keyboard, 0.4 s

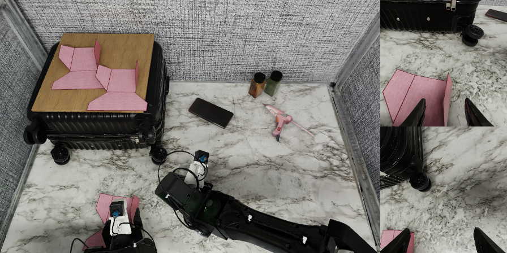R -29 740 280, -20 72 66, 92 38 -14, 80. L -191 793 203, -5 47 88, 100 -2 7, 50. Camera 862, -1 85 53, 100 1 0

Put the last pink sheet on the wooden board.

L> d2 f34 w5 l1 x20
